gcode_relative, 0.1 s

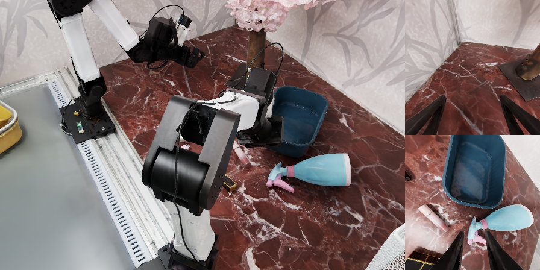R 326 -138 110, 58 8 -81, 60 -72 36, 39. L 379 353 90, 86 30 -40, 32 -95 -3, 93. Camera -127 -553 738, 36 59 -72, 85 -52 0

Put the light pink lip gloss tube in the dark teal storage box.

T1 G91 G1 X-3.5 Y7.8 Z-2.4 A-1.0 B2.7 C2.9 S38.2
